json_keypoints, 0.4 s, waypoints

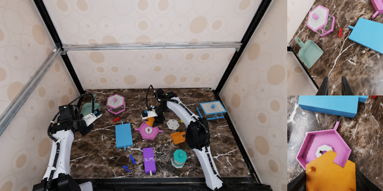R 409 1 87, -12 46 -88, 94 33 4, 71. L 321 343 198, 60 -21 -77, -69 -62 -37, 20. Camera -109 38 907, 67 2 -74, 2 -100 -1
{"right": {"points": [423.3, -53.9, 192.8, 365.9, -14.0, 85.0, 451.9, 16.2, 89.1]}, "left": {"points": [248.8, 368.9, 290.4, 307.4, 331.0, 190.7, 334.7, 355.7, 205.3]}}

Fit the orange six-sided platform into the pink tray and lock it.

{"right": {"points": [414.6, -35.5, 174.3, 366.4, 7.0, 69.8, 412.4, 28.6, 69.8]}, "left": {"points": [248.7, 368.9, 290.3, 307.5, 331.1, 190.8, 334.6, 355.6, 205.3]}}
